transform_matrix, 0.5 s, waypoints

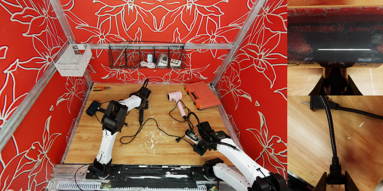R 134 -257 45, 13 9 -99, 68 -73 2, 27. L 464 93 32, 43 0 -90, -3 -100 -1, 33. Camera -151 65 889, 65 1 -76, 1 -100 -1
right matrix: 0.723 0.679 0.128 0.134 0.673 -0.734 0.091 -0.257 0.156 0.020 -0.988 0.045; gripper: 0.027
left matrix: 0.900 -0.032 0.434 0.464 -0.034 -0.999 -0.003 0.093 0.434 -0.012 -0.901 0.032; gripper: 0.033

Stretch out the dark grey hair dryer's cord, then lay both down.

right matrix: 0.533 0.757 0.378 0.209 0.814 -0.580 0.015 -0.263 0.230 0.300 -0.926 0.186; gripper: 0.000
left matrix: 0.831 0.152 0.535 0.412 0.190 -0.982 -0.016 0.137 0.523 0.115 -0.845 0.193; gripper: 0.000
